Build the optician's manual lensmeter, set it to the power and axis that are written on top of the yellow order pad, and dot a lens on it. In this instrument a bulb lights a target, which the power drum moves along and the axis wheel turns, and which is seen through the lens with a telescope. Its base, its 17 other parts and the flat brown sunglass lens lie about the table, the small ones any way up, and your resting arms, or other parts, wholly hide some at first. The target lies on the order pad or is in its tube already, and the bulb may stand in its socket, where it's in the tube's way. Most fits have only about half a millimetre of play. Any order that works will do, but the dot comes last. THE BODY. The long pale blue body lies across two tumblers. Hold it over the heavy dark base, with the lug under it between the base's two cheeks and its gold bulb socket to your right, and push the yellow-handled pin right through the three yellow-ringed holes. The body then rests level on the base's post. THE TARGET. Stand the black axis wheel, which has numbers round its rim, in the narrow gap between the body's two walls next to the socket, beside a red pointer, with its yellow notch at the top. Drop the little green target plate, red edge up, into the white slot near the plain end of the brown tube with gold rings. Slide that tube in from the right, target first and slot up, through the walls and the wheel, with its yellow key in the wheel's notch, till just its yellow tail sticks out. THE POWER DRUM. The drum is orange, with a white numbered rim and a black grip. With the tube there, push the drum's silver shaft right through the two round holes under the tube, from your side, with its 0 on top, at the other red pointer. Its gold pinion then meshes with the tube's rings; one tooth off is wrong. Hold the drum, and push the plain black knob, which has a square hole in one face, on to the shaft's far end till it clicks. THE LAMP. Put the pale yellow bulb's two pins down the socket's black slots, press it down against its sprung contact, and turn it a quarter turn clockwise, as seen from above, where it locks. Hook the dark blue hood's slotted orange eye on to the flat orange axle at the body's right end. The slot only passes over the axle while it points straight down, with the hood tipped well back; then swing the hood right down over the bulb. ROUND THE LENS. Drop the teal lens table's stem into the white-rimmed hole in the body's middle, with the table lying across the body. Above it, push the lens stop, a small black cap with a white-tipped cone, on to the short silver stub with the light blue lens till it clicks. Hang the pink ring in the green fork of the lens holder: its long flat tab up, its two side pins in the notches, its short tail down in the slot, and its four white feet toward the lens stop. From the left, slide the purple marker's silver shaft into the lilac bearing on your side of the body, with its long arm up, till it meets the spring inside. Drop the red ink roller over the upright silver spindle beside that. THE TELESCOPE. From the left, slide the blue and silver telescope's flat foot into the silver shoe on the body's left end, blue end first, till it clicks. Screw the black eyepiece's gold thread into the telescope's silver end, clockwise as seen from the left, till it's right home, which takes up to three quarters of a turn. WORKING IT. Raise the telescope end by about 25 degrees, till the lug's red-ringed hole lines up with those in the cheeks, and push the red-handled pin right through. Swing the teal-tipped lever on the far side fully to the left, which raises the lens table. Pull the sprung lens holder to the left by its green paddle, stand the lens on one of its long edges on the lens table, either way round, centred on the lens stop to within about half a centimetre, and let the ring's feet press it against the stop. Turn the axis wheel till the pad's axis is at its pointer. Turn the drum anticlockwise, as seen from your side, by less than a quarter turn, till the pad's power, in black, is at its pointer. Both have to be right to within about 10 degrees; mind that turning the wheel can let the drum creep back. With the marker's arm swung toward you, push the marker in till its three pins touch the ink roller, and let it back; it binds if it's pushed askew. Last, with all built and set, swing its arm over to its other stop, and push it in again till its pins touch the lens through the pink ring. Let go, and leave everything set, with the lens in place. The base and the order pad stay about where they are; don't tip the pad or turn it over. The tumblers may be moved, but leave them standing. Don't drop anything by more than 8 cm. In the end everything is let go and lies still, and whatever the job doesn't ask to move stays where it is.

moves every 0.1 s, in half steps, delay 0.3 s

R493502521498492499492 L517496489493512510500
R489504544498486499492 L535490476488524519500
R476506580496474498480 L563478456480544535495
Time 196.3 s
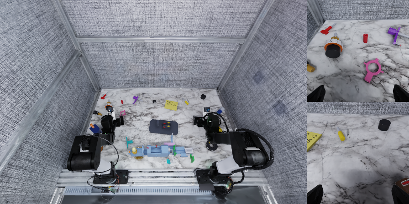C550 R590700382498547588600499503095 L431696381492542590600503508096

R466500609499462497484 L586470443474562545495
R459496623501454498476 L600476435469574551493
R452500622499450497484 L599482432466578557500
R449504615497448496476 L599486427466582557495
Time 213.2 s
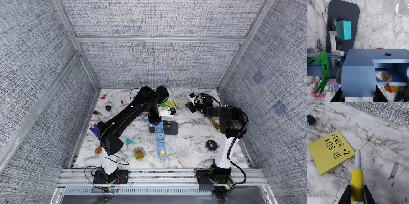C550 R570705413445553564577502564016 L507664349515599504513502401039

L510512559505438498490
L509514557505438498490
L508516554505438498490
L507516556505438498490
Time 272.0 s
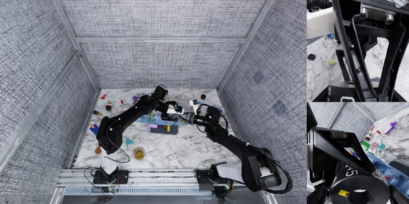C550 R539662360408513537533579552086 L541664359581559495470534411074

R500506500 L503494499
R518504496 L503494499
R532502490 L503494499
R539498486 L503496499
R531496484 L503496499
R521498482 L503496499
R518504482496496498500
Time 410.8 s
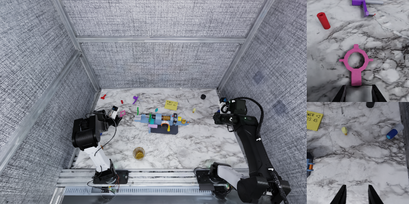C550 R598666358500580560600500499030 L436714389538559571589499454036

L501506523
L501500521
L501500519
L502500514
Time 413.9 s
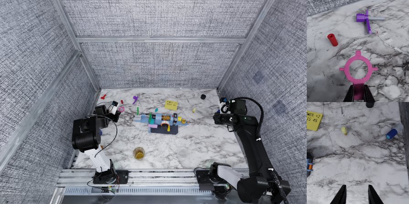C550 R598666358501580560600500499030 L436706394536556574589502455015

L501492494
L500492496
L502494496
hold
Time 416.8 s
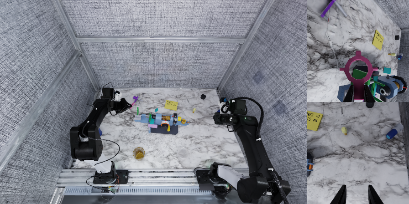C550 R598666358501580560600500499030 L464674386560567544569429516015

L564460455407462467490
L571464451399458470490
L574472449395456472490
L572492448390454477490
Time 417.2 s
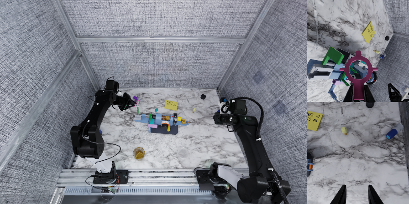C550 R598666358501580560600500499030 L473663382565569531552430549015

L571510447389452480490
L567524449392454486490
L563532454396456491490
L543540466420466494490
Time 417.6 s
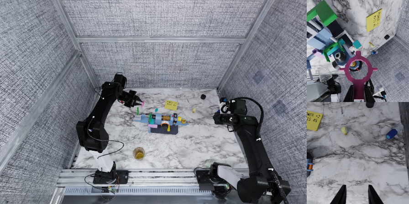C550 R598666358501580560600500499030 L485658378569571515532452581015

L526550475442474495490
L509550482462484496490
L505554487473490495490
L505538494485494494490
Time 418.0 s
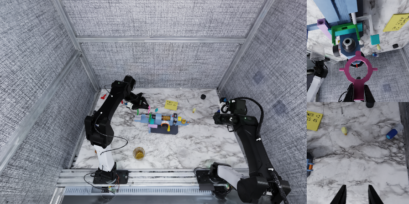C550 R598666358501580560600500499030 L494663373570572499515486598015

L505532494488496494490
L505516496489498494490
L505504494491498495490
L504500493491498495490
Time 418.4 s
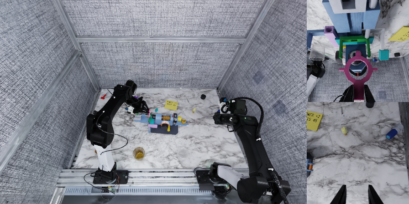C550 R598666358501580560600500499030 L494671372569572496510496599015

L504500493491498495490
L504500493491498495490
L504500493491498495490
L504500493491498495490
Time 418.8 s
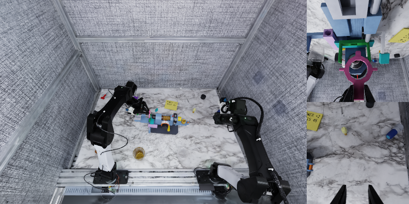C550 R598666358501580560600500499030 L495673372570572496509497600015

L502502492493500496490
L501502494494500499490
L498502495
L498504495
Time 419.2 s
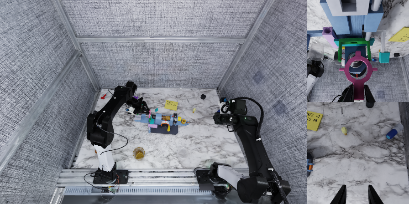C550 R598666358501580560600500499030 L495672372571570496509497600015

L497504496
L499504497
hold
hold
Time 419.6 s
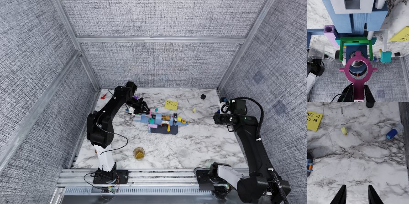C550 R598666358501580560600500499030 L495672371571570495509499600015

hold
hold
hold
L497506501
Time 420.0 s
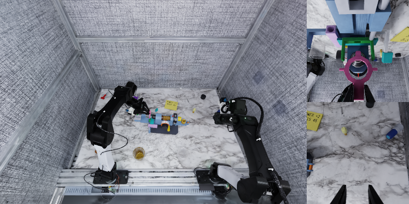C550 R598666358501580560600500499030 L495672371571570494509500600015

L497510501
L498508499
L498508499
hold
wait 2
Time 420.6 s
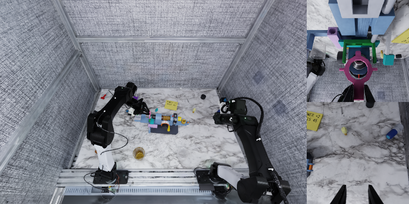C550 R598666358501580560600500499030 L495673370571570493509501600015

L500500504
L497500505
L497500505
L498500504
hold
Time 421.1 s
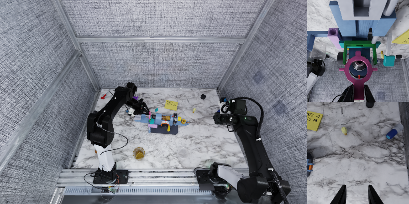C550 R598666358501580560600500499030 L495674370571570493509501600015

hold
L499502502
L498504504
L499508502
L499510502
L499514502
L499514502
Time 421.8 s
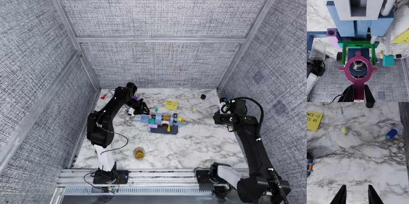C550 R598666358501580560600500499030 L495674370571570493509500600015

L499516502
L499518502
L500514500
L502506501
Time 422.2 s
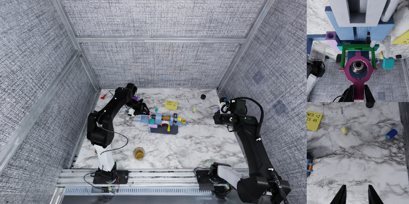C550 R598666358501580560600500499030 L495676371571570494509500600015

hold
hold
hold
hold
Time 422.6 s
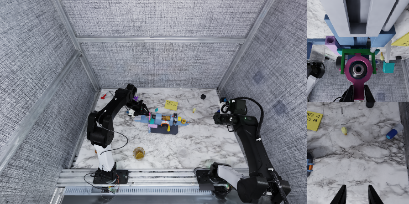C550 R598666358501580560600500499030 L495677371571570494509500600015

L500502500500500500516
L499502502500500500516
L499502502500500500513
hold
hold
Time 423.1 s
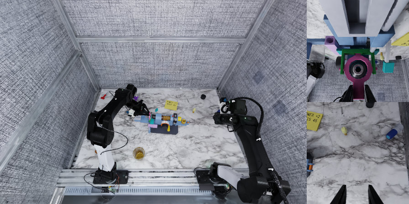C550 R598666358501580560600500499030 L495677371571570494509500600023

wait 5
R473502508498490504500 L491490500
R448506518498480508500 L482482500
R406508532494464515500 L475474500
R378508543494454524500 L471466503
R360506549494448529500 L462452503
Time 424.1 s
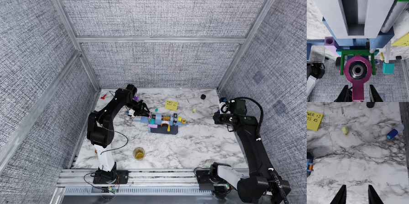C550 R597666358499581559600500501030 L495678371571570493509500600030

R355506548493448530500 L453444500
R353504545492446532500 L463454497
R353502545491446534500 L480472492
R352502542490446536500 L497488485494502499500
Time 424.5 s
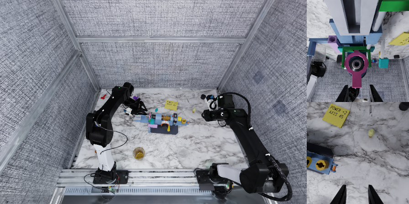C550 R579669365479583552597509523030 L490674372571570495509499600030

R351504539490444536500 L502492488
R351510535489444535495 L502490492
R352516533489444535495 L504490493
R356528529487444534486 L503490495
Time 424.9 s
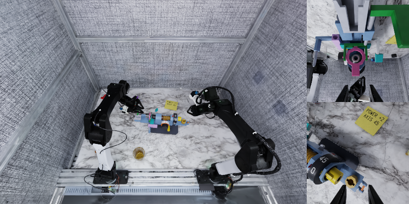C550 R558671373456581539586525545030 L485670373571571495508499600030

R361536524485446533488 L503490499
R374542517485450533486 L503492499
R382544510486454531492 L503494499
R403540499489466526492
